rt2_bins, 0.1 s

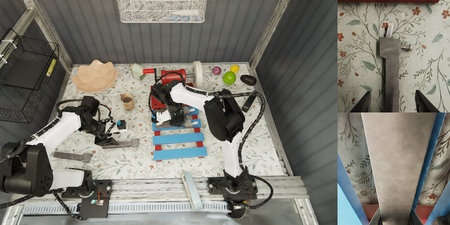R 280 -93 63, 0 -20 -98, 100 6 -1, 24. L 199 194 84, 3 -49 -87, -100 -6 0, 54. Camera -177 -38 863, 54 -1 -84, -2 -100 -1

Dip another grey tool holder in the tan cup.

0 129 128 128 128 127 128 125 128 128 125 128 128 128 113
